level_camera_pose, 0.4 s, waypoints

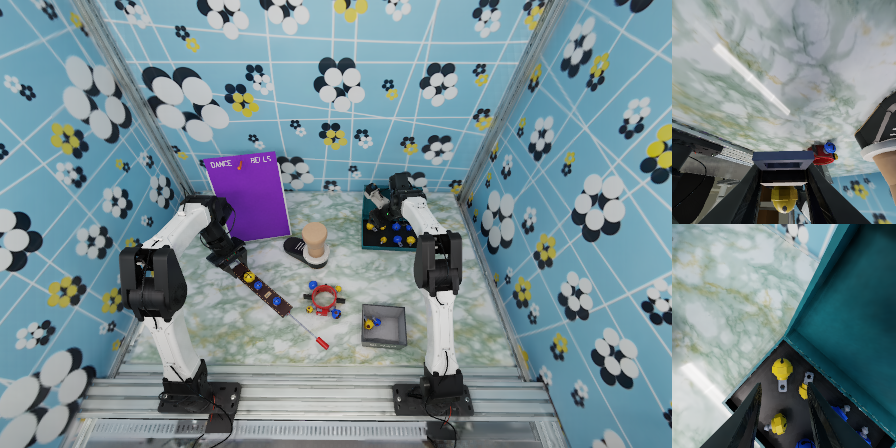R 146 801 675, -36 83 42, 77 1 64, 46. L -296 765 435, 28 93 -24, 62 1 78, 40. Camera 880, 0 78 63, 100 0 0
R536700419464583542577501564046 L426691359528593476562501578040

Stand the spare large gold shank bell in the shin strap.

R535713420463583542576502565047 L426691359528593476562501578000
